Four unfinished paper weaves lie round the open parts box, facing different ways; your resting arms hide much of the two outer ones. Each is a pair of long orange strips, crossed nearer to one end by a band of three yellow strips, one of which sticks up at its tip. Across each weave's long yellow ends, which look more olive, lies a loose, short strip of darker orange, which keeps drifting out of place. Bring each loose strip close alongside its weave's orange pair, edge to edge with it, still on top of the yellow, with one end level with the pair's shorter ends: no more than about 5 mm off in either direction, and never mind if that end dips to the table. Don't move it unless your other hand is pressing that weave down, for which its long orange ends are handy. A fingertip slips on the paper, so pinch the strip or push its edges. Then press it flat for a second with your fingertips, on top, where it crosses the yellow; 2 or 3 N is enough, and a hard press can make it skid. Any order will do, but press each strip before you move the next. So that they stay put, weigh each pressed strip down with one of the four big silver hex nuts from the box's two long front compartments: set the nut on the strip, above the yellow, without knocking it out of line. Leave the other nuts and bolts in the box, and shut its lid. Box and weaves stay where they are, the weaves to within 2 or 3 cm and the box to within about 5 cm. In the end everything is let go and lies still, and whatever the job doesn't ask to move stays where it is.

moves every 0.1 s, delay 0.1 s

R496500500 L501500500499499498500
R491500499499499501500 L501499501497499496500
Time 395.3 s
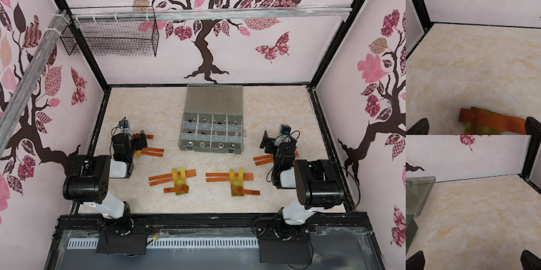C558 R574721388511523597599504487089 L415728398487538592599499515088

R471500498496498503460 L503499502490494487460
R452500497493497505460 L505496505484490479460
R433498496491496508460 L508493508478483470468
R427496497489498509460 L511501503471478465489
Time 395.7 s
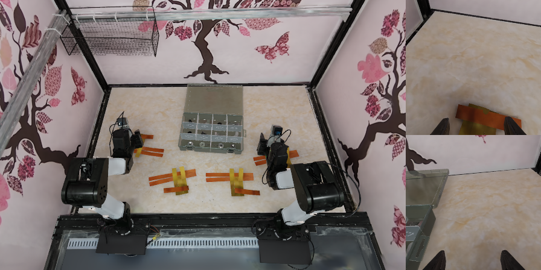C558 R562722387504528596600506494046 L415727400487547587597489521047

R425499497487500510460 L513514495463472462494
R426503495485502509477 L513522488459469462500
R428506493484503509500 L512528484456464465500
R429510493482502508500 L512528480454462467500
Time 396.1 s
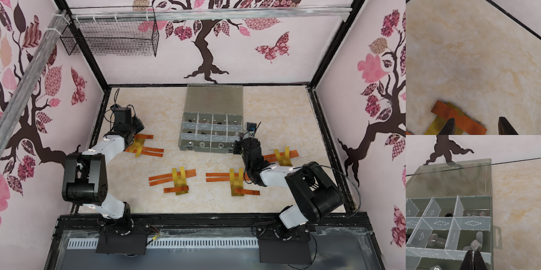C558 R533718386491536593599516503000 L418723406488570570580465549038

R428513492482502508500 L513523478454459471500
R427512492483501508500 L513518477455457475500
R425510492483500508500 L513516474456456480500
R424509492484499508500 L513515472456457484500
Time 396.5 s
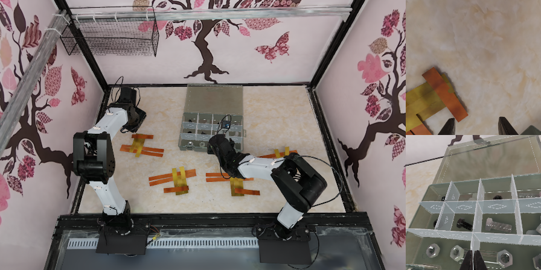C558 R505719384482549585596526505000 L421726410493593537545470584038

R423508492484499508500 L510519469462465490500
R421508491484498508500 L508523468468473494500
R420509489484496508500 L505525466476483497500
R419509489484496508500 L504522473484489499500
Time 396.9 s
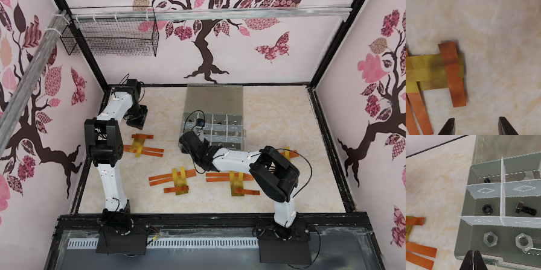C558 R477719382473557577593537506000 L424731408498600508513492599038

R419509488484495508500 L503513481490494499500
R419510488484494508500 L503509484492497500500
R431520488485495506500 L503507487493498500500
R444531488487496504500 L502507487493499500500
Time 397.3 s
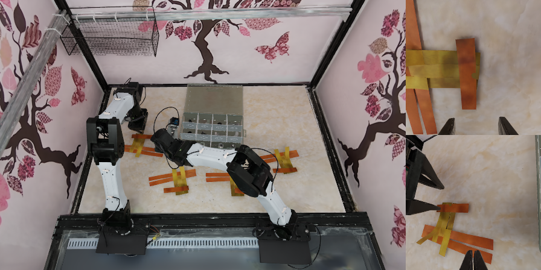C558 R449719381461562568587548507000 L424734406498600502507498600038

R468546489490497501500 L502507487493499500500
R484554492492499499500 L502507487493499500500
R495542495495500499500 L502506488493500500500
R497527498 L502505489494500500500
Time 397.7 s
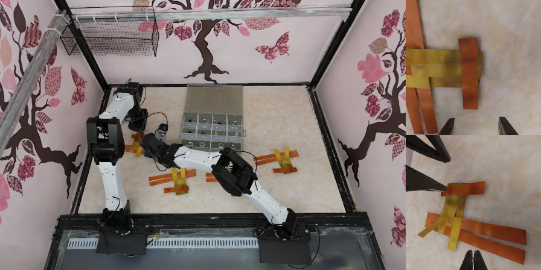C558 R438731378458568560586550504000 L425734405498600500506500600038

R497514498 L501503493496500500500
R497507499 L500500497
R498506499
R499508498
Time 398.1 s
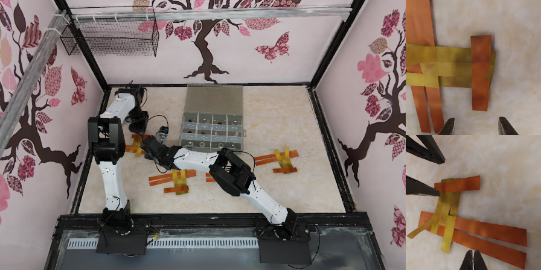C558 R438734378457567560586552503000 L425736402499600496506504600038

R500509498
R500509498
R500509498
R500508498
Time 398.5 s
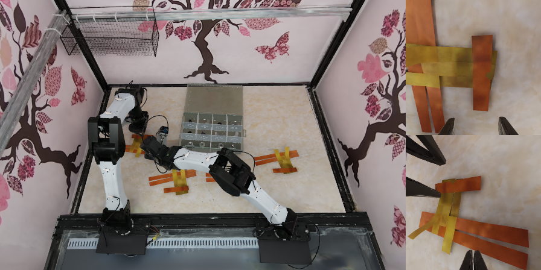C558 R438734378457567560585552503000 L425736402499600495506505600038

R500505498
R500501499
R500499499
hold
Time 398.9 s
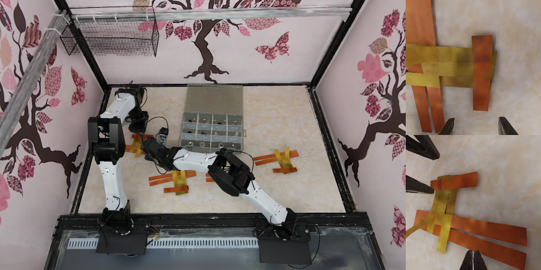C558 R438736378457568560586551503000 L425736402499600496506505600038

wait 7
R501504501 L504504501
R502508502501500501500 L507509501
R505519502 L512523501
R507526503 L516537499
R507525503501500500500 L512539497
R506522502500499499500 L507533498
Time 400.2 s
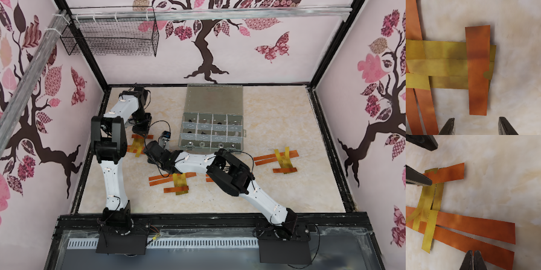C558 R440743377458569559586550503000 L428742403498600496507504600038

R504516501499499498500 L502520501
R505516500498499497500 L501513502
R505516500498499496500 L500510499
R506515500498499496500 L500510496
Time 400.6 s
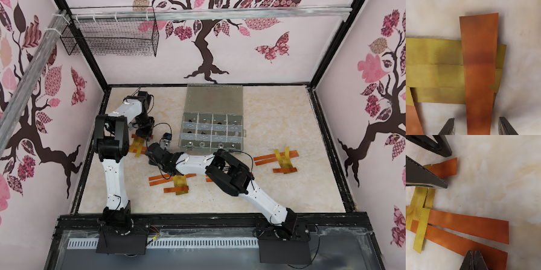C558 R440745376457568560586551503000 L429747403499600497506503600038

R506515500498499496500 L500509494
R506516500498499496500 L500507494
R506515500498499496500 L500506495
R506515499498499496500 L500506494
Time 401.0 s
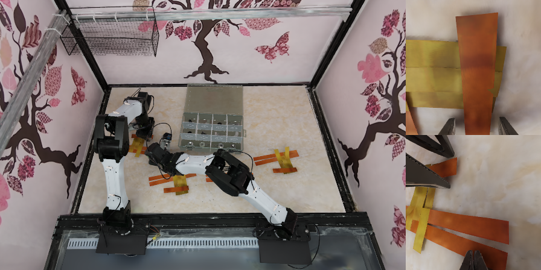C558 R440745376457568560586551503000 L429748404499600497506503600038

R505515499498499496500 L500506494
R505515499498499496500 L500504495
R506515498498499496500 L500503496498500500472
R506514498497499496500 L500503496498500500472
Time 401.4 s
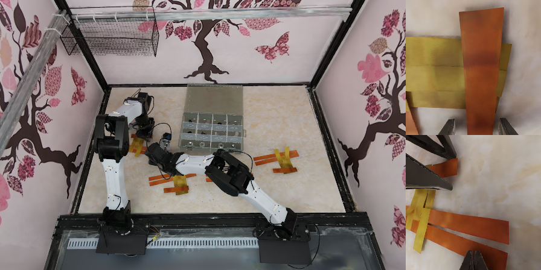C558 R440745377457567560586551504000 L429749403499600497506503600032

R506514497497499496500 L500503496498500500485
R506513497497500496500 L500503496498500500494
R506512498497500496500 L500503496498500501494
R507512498497500496500 L500503496498500500494
R507512498498500496500 L500503496498500500504
R506512498498500496500 L500503496
R507512498498500496500 L500503496
R506512498497500496500 L500503496
R506512498497500496500 L500503496
R507512498498500496500 L500503496
R507512497498500496500 L500503496
R507512497498500496500 L500503496
R507512497497500496500 L500503496
R507512497498500496500 L500503496
R507512497498501496500 L500503496
R507512497498501496500 L500503496
R507512497497500497500 L500503496
R506511497497500497500 L500503496
R506512497497500497500 L500503496
R507512497498501496500 L500501498499500500500
R507512497498501496500 L500498500500500500500
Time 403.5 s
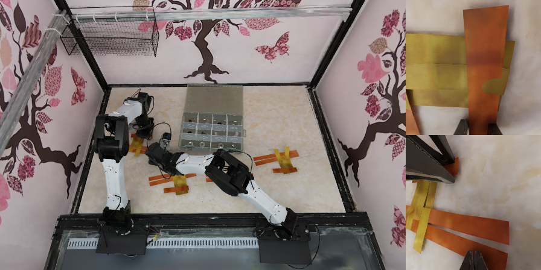C558 R439745377456567560585552505000 L429749403499600497506503600016

R507512497498501496500 L500488502501500500500
R506512497497500497500 L501478504502500500500
R506512497497500497500 L500470503
R506512497497500496500 L499463504503500500500
R507512497498501496500 L493465502505502500500
R507511497498501496500 L488468497506503500500
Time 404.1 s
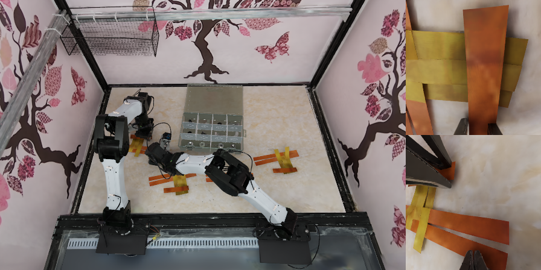C558 R439745377456567560585552505000 L429747401498600493506507600016

R507511497498501496500 L479470489506504499500
R506512497497500496500 L473472483506506500500
R506512497497500497500 L473474489507505500500
R506512497497500497500 L478477497508506500500
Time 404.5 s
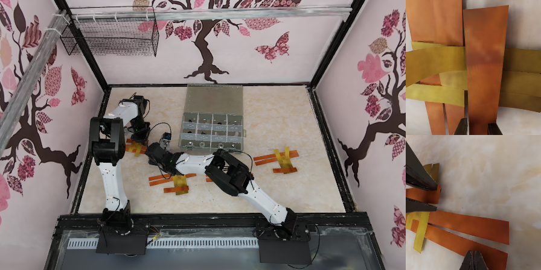C558 R439745377456567560585552505000 L425746392498599488508512599016

R507512497498500496500 L488487508510505500500
R507511497498501496500 L492497513510504500500
R507511497498501496500 L494499515510503500500
R507512497497501496500 L494497514509502500500
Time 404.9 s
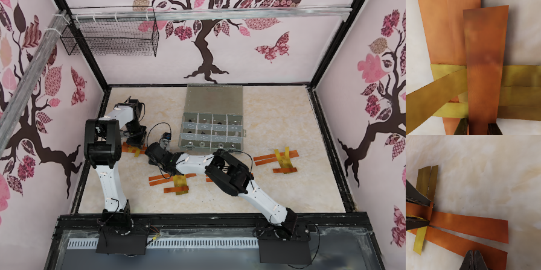C558 R439745377456567560585552505000 L422747389498599489512511599016

R506512497497500496500 L494494514508501500500
R506512496497500496500 L495493514508501500500
R507512497497500496500 L495493514507501500500
R507511497498501496500 L495493514507501500500
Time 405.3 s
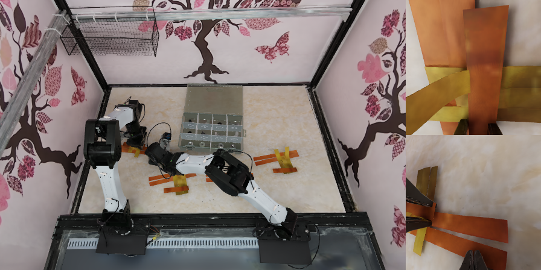C558 R439745377456567560585552505000 L422748389498599490513510599016

R507511497498501496500 L494493514507501500500
R507511497498501496500 L494493514507501500500
R507512497497500496500 L495493514507500500500
R506512497497500496500 L495493514507500501500
R506512496497500496500 L495493514507500501500
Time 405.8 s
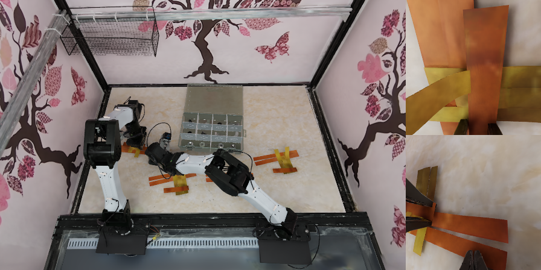C558 R439745377456567560585552505000 L422748389499600490513510599016

R507511497498501496500 L495493512507500501500
R507512497498501496500 L495494511506500501500
R507511497498501496500 L498494505503500501500
R507512496497500496500 L500494500
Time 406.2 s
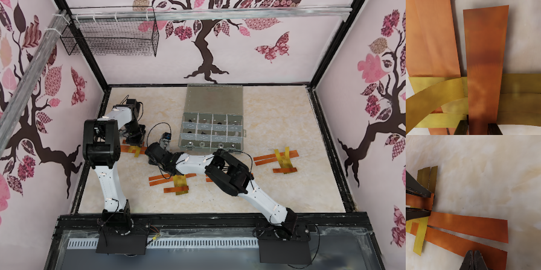C558 R439745377456567560585552505000 L420748393499600496513504599016

R507512496497500496500 L501494498
R507512496497500496500 L501494497
R507511497498501496500 L501494497
R507511497498501496500 L502495497
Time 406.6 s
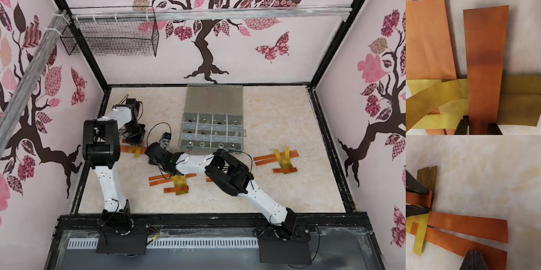C558 R439745377456567560585552505000 L420747393498600497513503599016

R507511497498501496500 L502497497
R507512496497500496500 L501499499
R507512496497500496500
R507512496497500496500 L500499502
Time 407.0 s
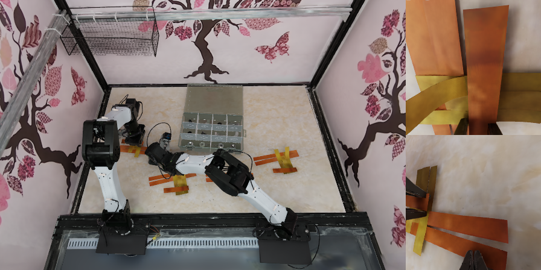C558 R439745377456567560585552505000 L420747392498600496513504599016

R507512497498501496500 L500500502
R507511497498501496500
R507511497498501496500
R507512496497500496500
R507512496497500496500 L500501500500499500500
R506511496497500496500 L499501500500498500500
R507512497498501496500 L498501499500497500500
R507511497498501496500 L497501499500496500500
R507511497498501496500 L498500499500497500500
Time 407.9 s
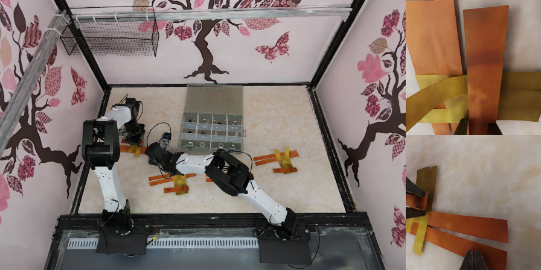C558 R439745377456567560585552505000 L420746392498600496512504599016

R507511496497500496500 L498501499
R507511496497500496500 L498501499
R507511496497500496500 L498501499
R507512497498501496500 L498501499
R507511497498501496500 L498501499
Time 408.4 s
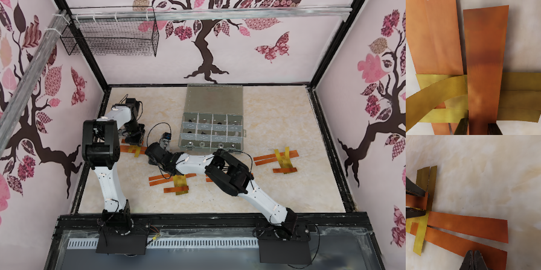C558 R439745377456567560585552505000 L420746392498600496511504599016

R507511497498501496500
R507512496497500496500
R507511496497500496500
R507511496497500496500
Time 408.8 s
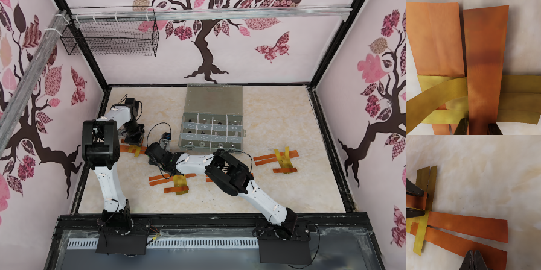C558 R439745377456567560585552505000 L419746392498600496510504599016

R507512497498501496500
R507512497498501496500
R507511497498501496500
R507511496497500496500
R507512496497500496500
R507512496497500496500 L500499500501500500514
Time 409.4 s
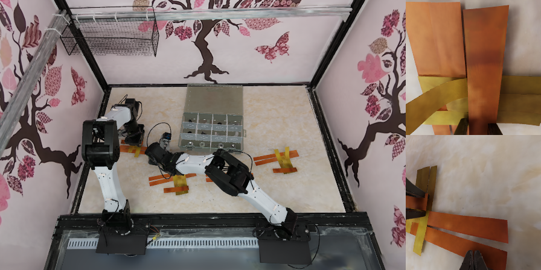C558 R439745377456567560585552505000 L419747392498600496510504599016

R507511497498501496500 L500499500500500500514
R507511497498501496500 L500499500500500500510
R507511497498501496500
R507512496497500496500
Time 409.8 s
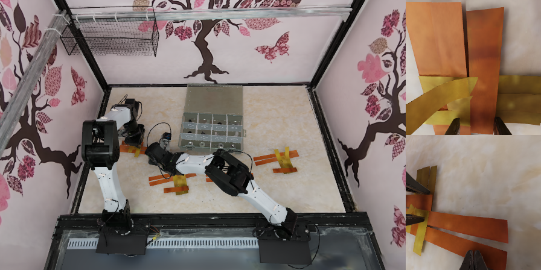C558 R439745377456567560585552505000 L419747392498600496510504599029

R507511496497500496500
R507512496497500496500
R507511497498501496500
R507511497498501496500 L500497502501500500500
R507511497498501496500 L500494503
R507511496497500496500 L500485504502500500500
R507511496497500496500 L500476505
R507511496497500496500 L495476504
R507511497498501496500 L491481501
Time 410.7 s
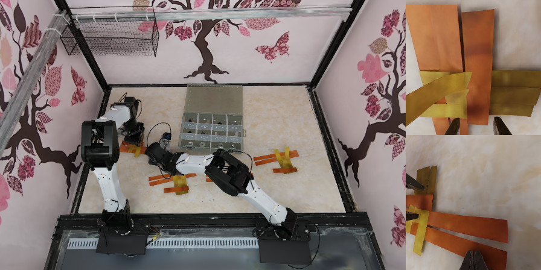C558 R439745377456567560585552505000 L419743394498600498510502600029

R507511497498501496500 L487491497498500500500
R507511497498501496500 L486497495496501500500
R507512496497500496500 L491499497497502500471
R507511496497500496500 L496501498498503500471
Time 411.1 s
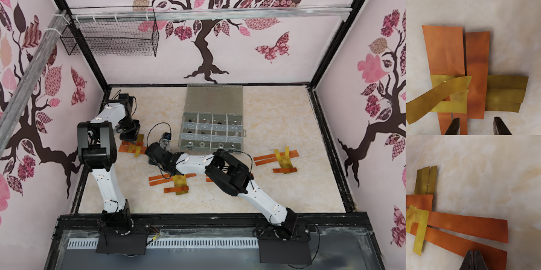C558 R439745377456567560585552505000 L415739394498600498507502600021

R507511496497500496500 L500512498498503500488
R507511497498501496500 L501521498498503500500
R507511497498501496500 L501526498498502500500
R507511497498501496500 L501530497497502500500
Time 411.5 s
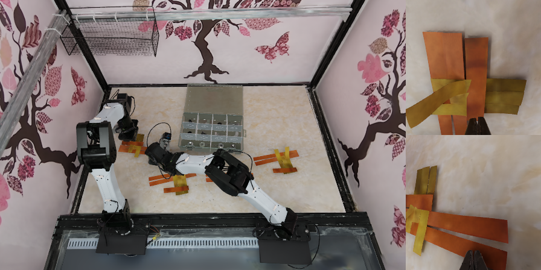C558 R439745377456567560585552505000 L414740394498600499508501600000

R507512496497500496500 L501527498497502500500
R507511496497500496500 L501525498497502500500
R507511496497500496500 L501523495496502500500
R507511497498501496500 L501524493495502500500
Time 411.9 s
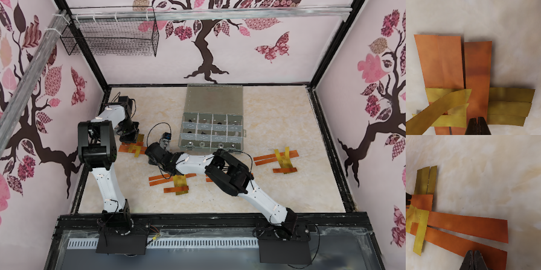C558 R439745377456567560585552505000 L414744394498600499508501600000

R507511497498501496500 L502523492494502500500
R507511497498501496500 L502521492494502500500
R506511496497500496500 L502518493495502500500
R507511496497500496500 L502516494496502500500
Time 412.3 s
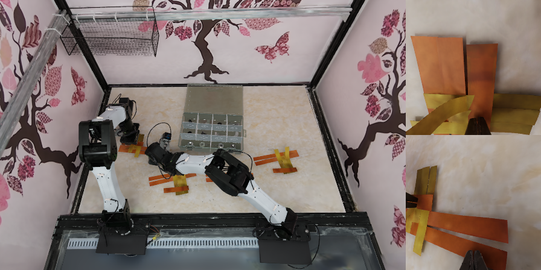C558 R439745377456567560585552505000 L414746393498600497508503600000

R506510497498500497500 L502515494496502500500
R506509497498501497500 L502515494496502500500
R500496501500501500500 L502515494496502500500
R495484504503501504500 L501513495496502500500
R494477505503500504500 L501508497
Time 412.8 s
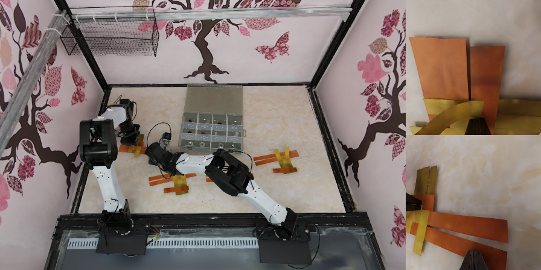C558 R439745377456567560585552505000 L414748392498600496508504600000

R494471505503500504500 L500507497
R494471504503500504500 L501507497
R494472504503501505500 L500507498
R494472504503501505500 L500507497
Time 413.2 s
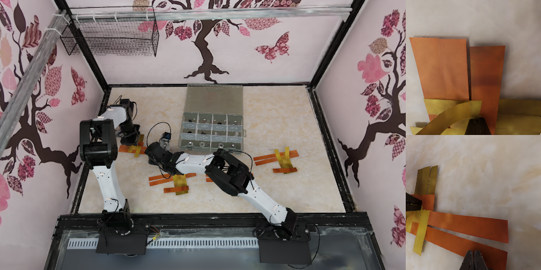C558 R439745377456567559585552505000 L414748392498600495508505600000

R494472504504501505500 L500507497
R494472505504501505500 L501507497
R494472505504501505500 L501507497
R494473504503501505500 L500507497
R494473504503501505500 L500507497
R494474504503501505500 L500507497
R494475504504501505500 L500508497
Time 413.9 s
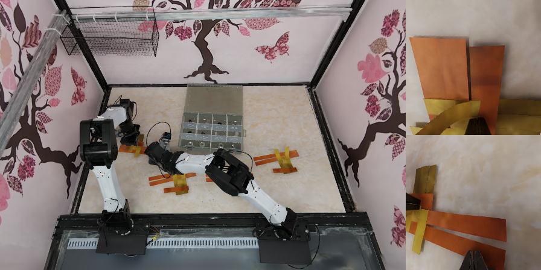C558 R440745377457569559586550505000 L414748392498600495509505600000

R492475505504501506500 L500507497
R491475506504501507500 L500507497
R491477506504501506500 L500507498
R492482505504501506500 L500507497
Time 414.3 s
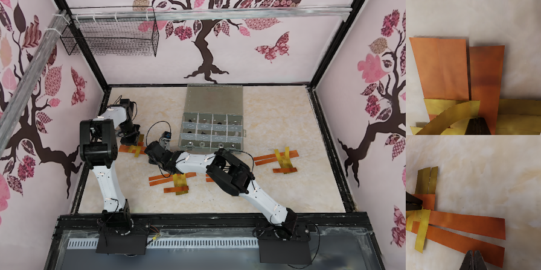C558 R440742377457568559586550505000 L414748392498600495509505600000

R494489504503500504500 L500507498
R496496501 L500508497
R498501500 L500508497
R500503499 L500508497
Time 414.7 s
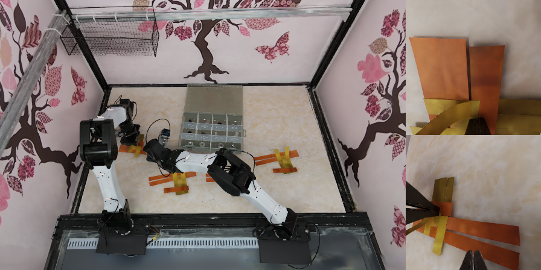C558 R438738378454564561584554506000 L414748392498600495509505600000

R500503499 L501508497
R500504499 L501508497
R501504499 L500508497
R501504499 L500508497
R501504499 L500508497
R501504499 L500507498
R501504499 L500508497
R501504499 L500508497
R501498499 L500505499499500500500
R501492499 L500501501500500500500
R501481499 L500492504502500500500
R501469499 L500483507504500500500
